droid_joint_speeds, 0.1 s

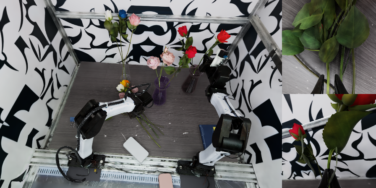R joints -8 96 68 31 -17 17, 529 -326 334, 99 15 6, 16 -95 -26, 2. L joints -45 112 78 -47 -16 -79, 300 58 38, 27 9 -96, 57 -82 8, 16. Camera -121 -2 928, 54 3 -84, 6 -100 1

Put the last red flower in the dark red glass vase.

[-0.02, 0.16, 0.04, -0.08, -0.02, 0.08, 1.00, 0.03, 0.03, -0.03, 0.02, 0.03, -0.01, 0.84]
